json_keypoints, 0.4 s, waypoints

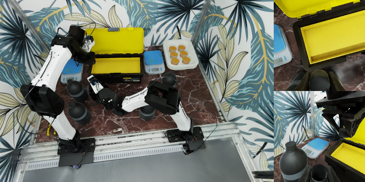R 289 187 200, 82 58 -1, 58 -82 3, 25. L 411 186 237, 41 -15 -90, -35 -94 0, 29. Camera -181 -28 852, 51 -4 -86, -10 -99 -2
{"right": {"points": [191.1, 117.9, 201.1, 276.0, 205.7, 199.1, 302.2, 168.7, 200.4]}, "left": {"points": [362.2, 204.6, 345.1, 402.4, 163.3, 237.0, 419.7, 209.5, 237.0]}}

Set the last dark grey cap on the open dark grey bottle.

{"right": {"points": [187.2, 120.0, 185.0, 277.5, 200.0, 185.6, 291.7, 180.2, 185.7]}, "left": {"points": [344.7, 221.1, 350.5, 389.0, 189.2, 242.3, 399.2, 221.7, 242.2]}}
